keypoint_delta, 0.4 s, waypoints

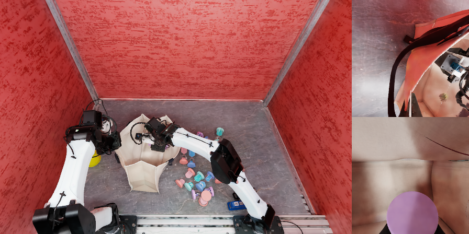R -89 813 485, -31 89 35, 13 -32 94, 35. L -236 682 398, 24 88 41, 92 -34 20, 2. Camera 888, 2 77 63, 100 -2 0

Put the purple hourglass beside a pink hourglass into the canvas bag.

R497514508498496508498498499 L500500500496502498504499500
